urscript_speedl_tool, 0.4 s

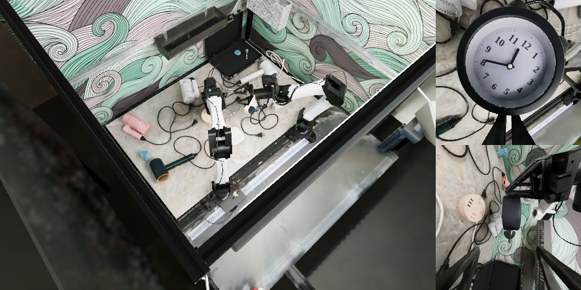R 119 1201 899, -96 28 5, -28 -96 2, 89. L 15 1221 825, 17 94 30, 94 -24 22, 6. Camera 1401, 1 89 45, 100 -1 0

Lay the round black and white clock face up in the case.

speedl(in_tool([0.000, 0.000, 0.000, 0.00, 0.00, 0.00]), a=5) # right
rq_move(8) # right
speedl(in_tool([0.017, 0.024, 0.010, -0.03, -0.02, 0.07]), a=5) # left
rq_move(255) # left
